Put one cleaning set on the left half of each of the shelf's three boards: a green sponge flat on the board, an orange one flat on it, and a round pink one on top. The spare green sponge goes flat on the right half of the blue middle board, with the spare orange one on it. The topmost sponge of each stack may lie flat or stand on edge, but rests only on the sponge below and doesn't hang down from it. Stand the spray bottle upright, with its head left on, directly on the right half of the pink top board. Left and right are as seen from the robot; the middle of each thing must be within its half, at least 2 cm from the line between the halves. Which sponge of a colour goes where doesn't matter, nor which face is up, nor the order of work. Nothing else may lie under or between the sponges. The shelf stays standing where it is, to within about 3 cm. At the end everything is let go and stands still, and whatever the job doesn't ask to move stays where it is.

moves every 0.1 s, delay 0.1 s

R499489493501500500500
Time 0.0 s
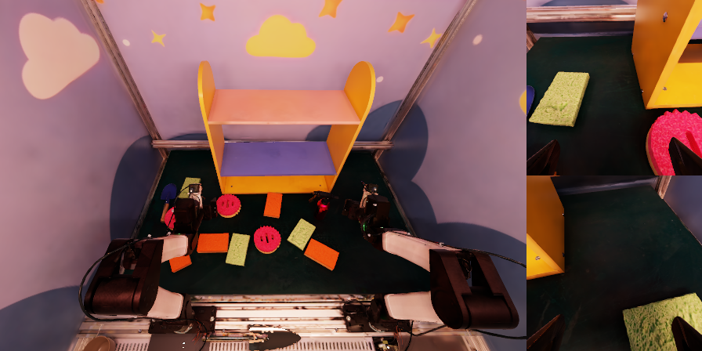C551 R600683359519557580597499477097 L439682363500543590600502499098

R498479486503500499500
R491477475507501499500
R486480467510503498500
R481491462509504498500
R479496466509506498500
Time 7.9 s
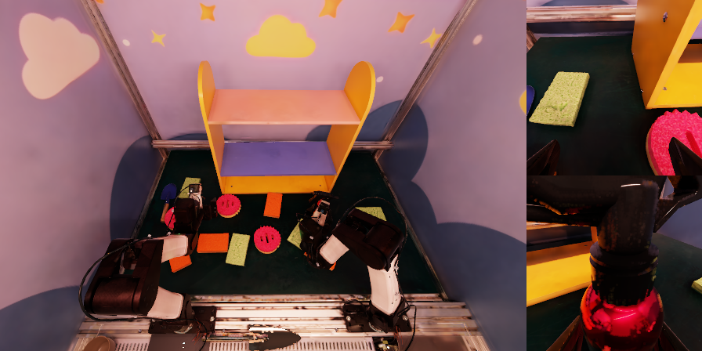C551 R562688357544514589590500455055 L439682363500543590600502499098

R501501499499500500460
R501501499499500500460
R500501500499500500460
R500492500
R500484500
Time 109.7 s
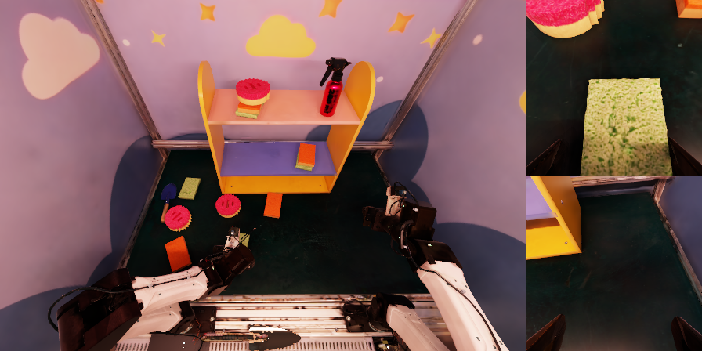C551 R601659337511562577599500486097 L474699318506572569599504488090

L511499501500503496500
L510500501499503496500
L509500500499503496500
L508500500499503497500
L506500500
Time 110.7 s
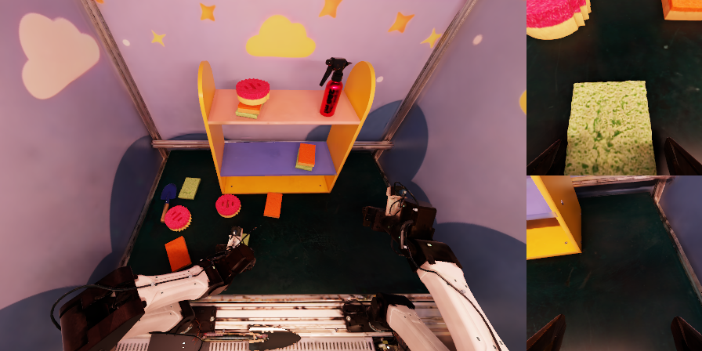C551 R601659337511562577599500486097 L477699318511572569599500484090

L500500501500499500460
L500500501500499500460
L500500501500500500460
L500499501500500500460
L500499501500500500460
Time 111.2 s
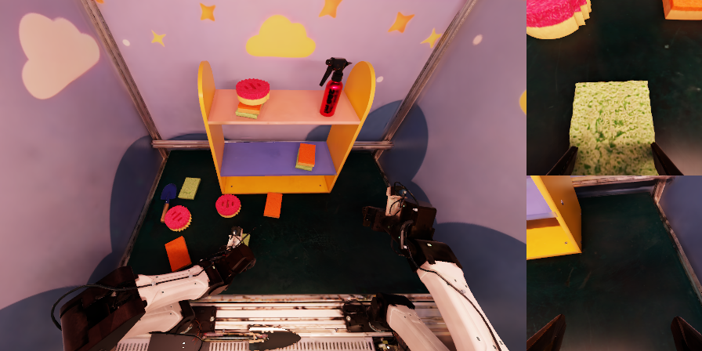C551 R601659337511562577599500486097 L477699318510572568599500485057

L500499500500500500460
L501490501
L501480501
L503467505
L504459509500499500490
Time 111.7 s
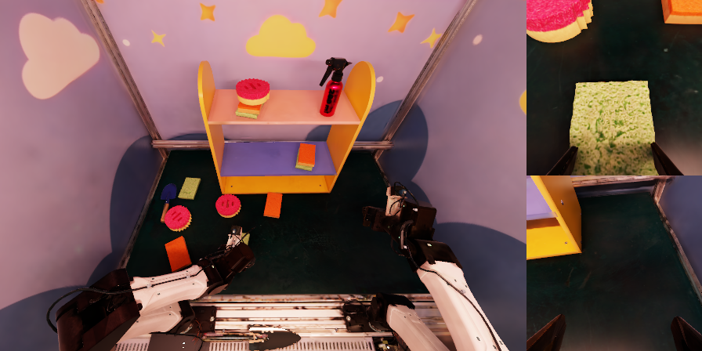C551 R601659337511562577599500486097 L477696319511572569599500485057

L501473505
L497489499498500503490
L494502494497500505490
L495503495497500504490
L497501497
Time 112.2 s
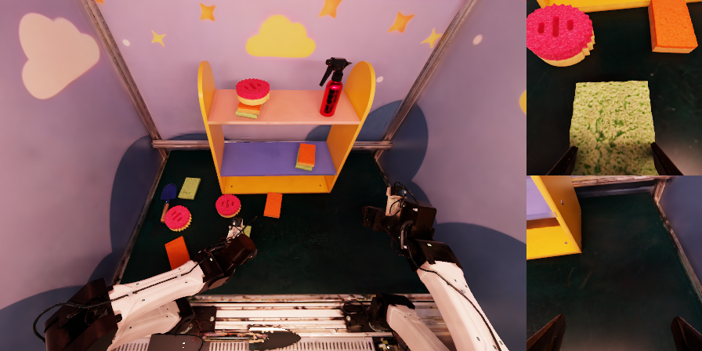C551 R601659337511562577599500486097 L478688321510571570599499486057

L498499499
L500498500
L501497501
L502496501
L502497501
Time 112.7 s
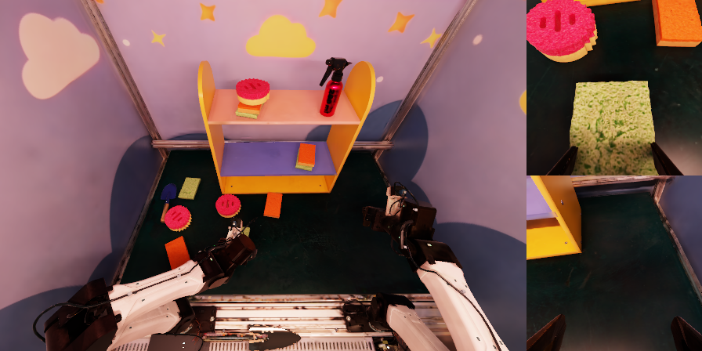C551 R601659337511562577599500486097 L478688321509573568599501486057

hold
hold
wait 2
L503484509502499499490
L507469519503498499490
L512454531506497499490
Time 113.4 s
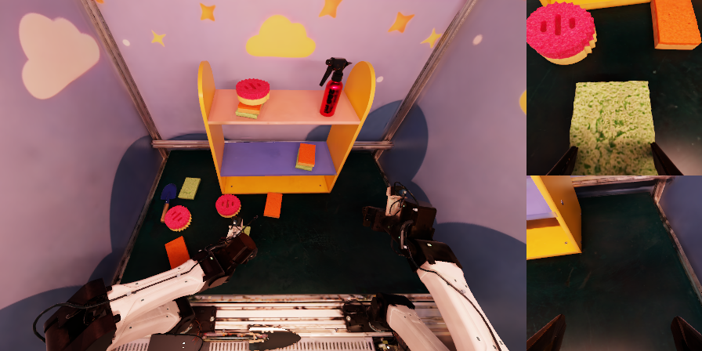C551 R601659337511562577599500486097 L479685322509572569599500487057

L512450538507496500490
L510456541506495502490
L507461543505495504490
L507464547505495505490
L507465550505495505490
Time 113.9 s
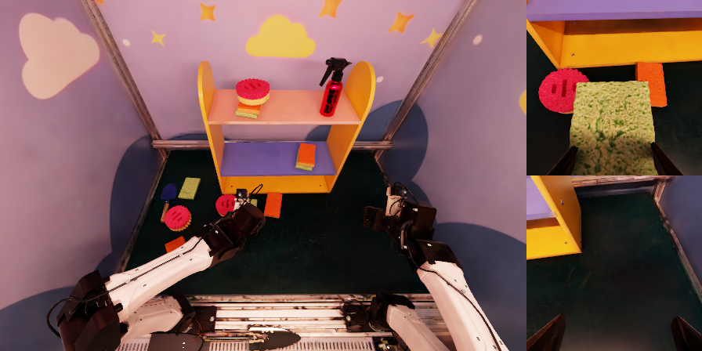C551 R601659337511562577599500486097 L486664339509564576600496492057

L505474548503496504490
L503483545502496504490
L502490541501497504490
L503496541499499504490
L504499543498499503490
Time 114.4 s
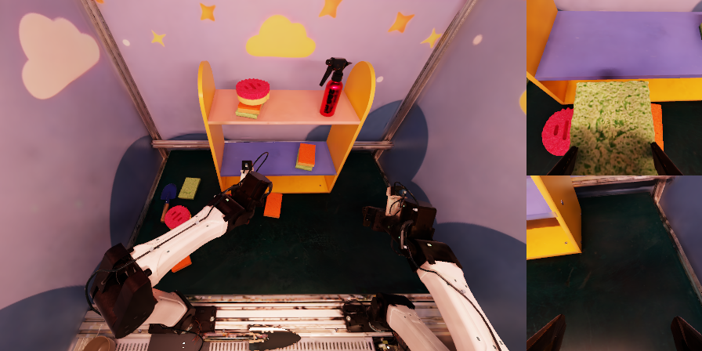C551 R601659337511562577599500486097 L489653358502561580600498499057

L504501544497500502490
L504504529497501501490
L504506528496502501490
L504508531495502501490
L504507542494502500490
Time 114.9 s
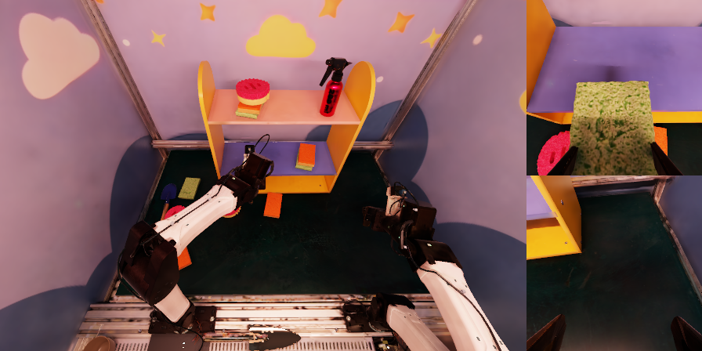C551 R601659337511562577599500486097 L490651373499562578600500501057

L502510530495502500490
L501513528494502501490
L503514529493503501490
L505512537493503500490
L501514527494502500490
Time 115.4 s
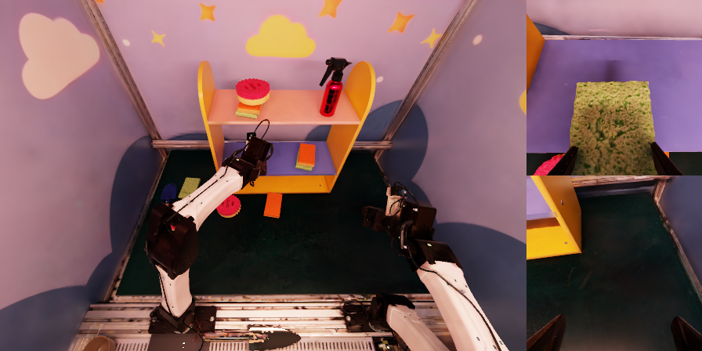C551 R601659337511562577599500486097 L491652388499566576600499502057

L499519519494502501490
L501519514494503501490
L504517516495503501490
L502517516496502500490
L500516512496501500490
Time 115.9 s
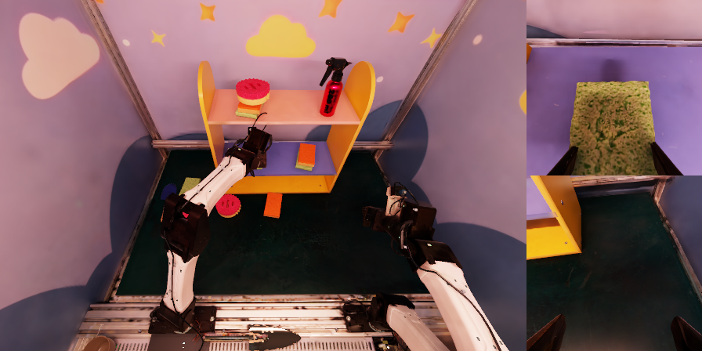C551 R601659337511562577599500486097 L491655396499569572600500501057

L500516508497501500490
L501515506497502500490
L502516506
L502517506
L501518507
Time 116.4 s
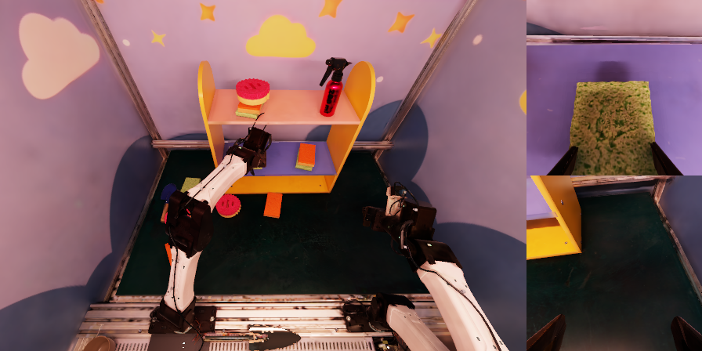C551 R601659337511562577599500486097 L491658398500571570600500501057

L501515507
L501512506
L501511506
L502510506
L502510506
L502510506
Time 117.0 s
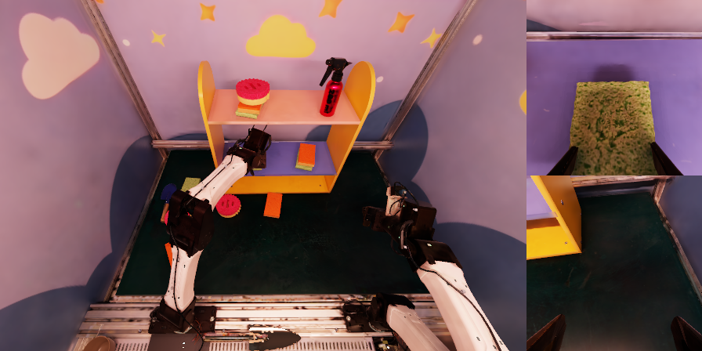C551 R601659337511562577599500486097 L490660398500572570600500500057

L501509505
L501506503
L501503501
L500502500
L500503499
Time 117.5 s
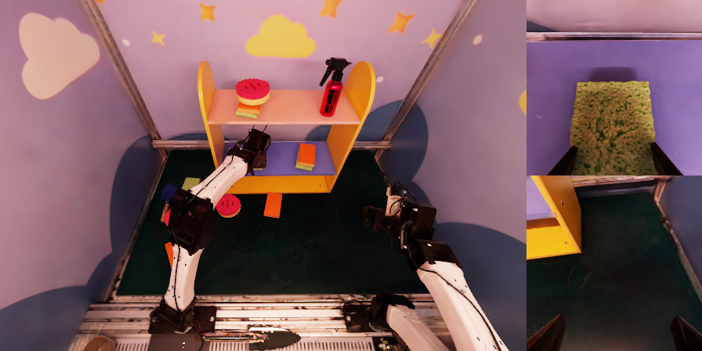C551 R601659337511562577599500486097 L491662400501571570600499500057

L500502498
L500502499
L500501499
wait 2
L500501499499499501537
L500500499499499501537
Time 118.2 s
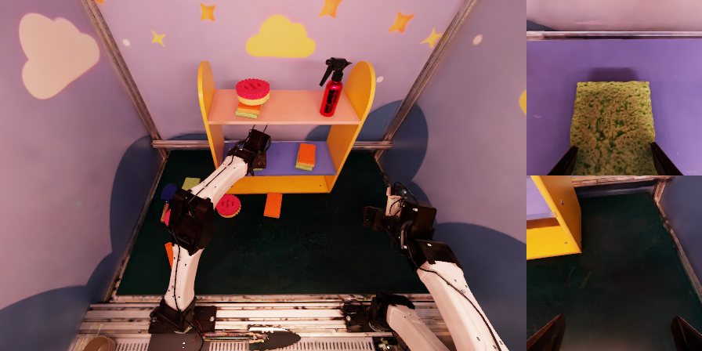C551 R601659337511562577599500486097 L491662400501571570600499500060

L500500499499499500530
hold
L499496499
L500496500
L499496500
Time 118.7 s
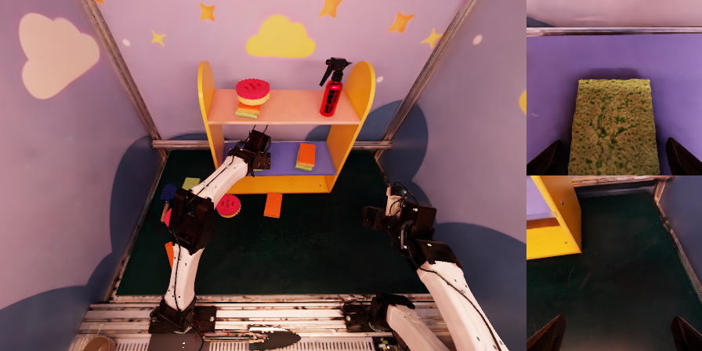C551 R601659337511562577599500486097 L491663400500572569600500500093

L499487489502500500500
L500479477503500500500
L499467460509499500500
L502450449517500499500
L507451448521500498500
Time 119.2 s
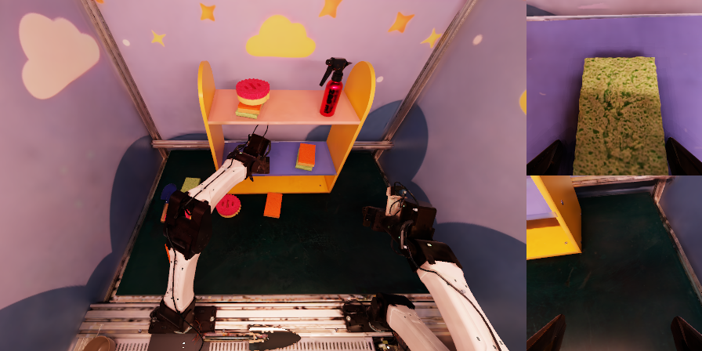C551 R601659337511562577599500486097 L489663392498573568600503500093

L510459457523500496500
L508474468521499496500
L508496474515500496500
L510506476512500496500
L513509475510501496500
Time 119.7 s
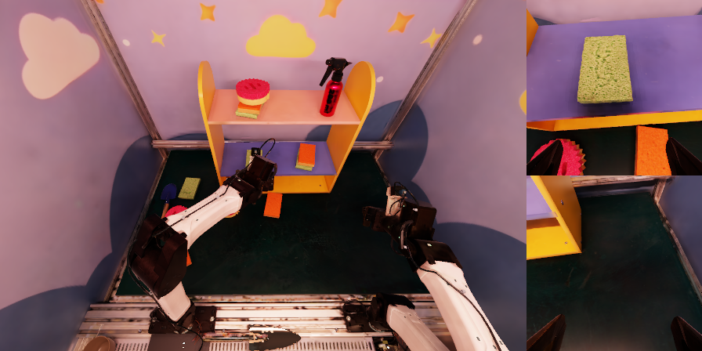C551 R601659337511562577599500486097 L494658373501561579600503496093

L511501481509501496500
L512502483508501495500
L513506485507501495500
L514515480505502495500
L512512483504502496500
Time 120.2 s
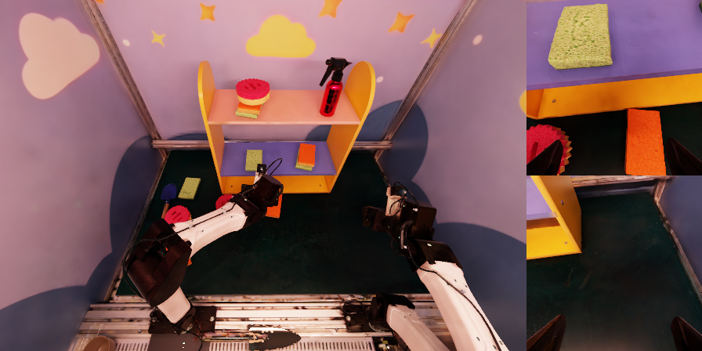C551 R601659337511562577599500486097 L499667364505559580600503492093

L512515486503502496500
L513519488502502496500
L515527486500502497500
L513529487499502499500
L510528493
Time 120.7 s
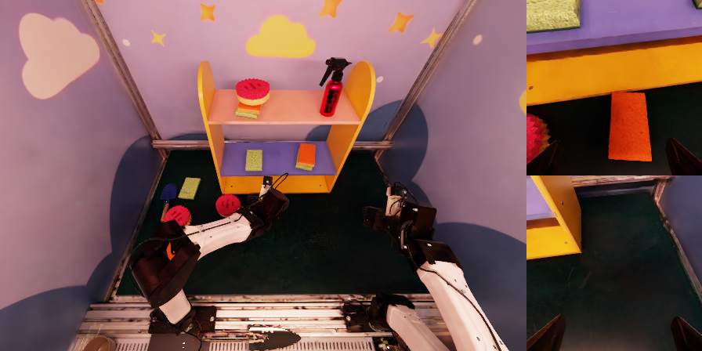C551 R601659337511562577599500486097 L505676358510560579599501487093

L507523499500501499500
L506520502
L505518501
L505516500501501498500
L504513499
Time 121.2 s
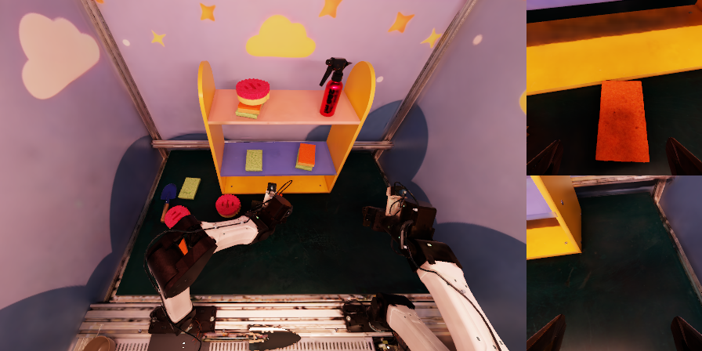C551 R601659337511562577599500486097 L508684358510561578599502486093

L504512498500502498500
L504512497
L505513497
L505515497
L504512496
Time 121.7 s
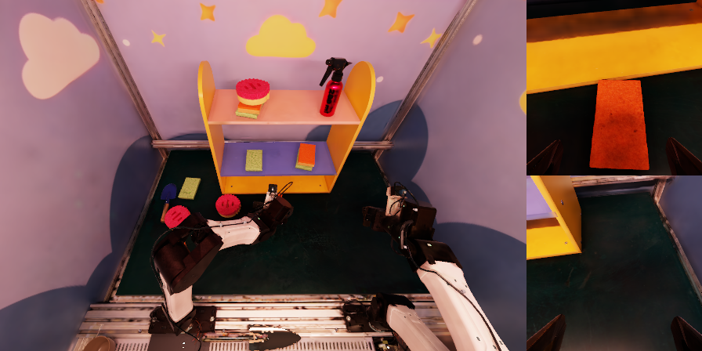C551 R601659337511562577599500486097 L509687359511561578599501486093

L503508496
L503505495
L502504495
L502505495
L501505495
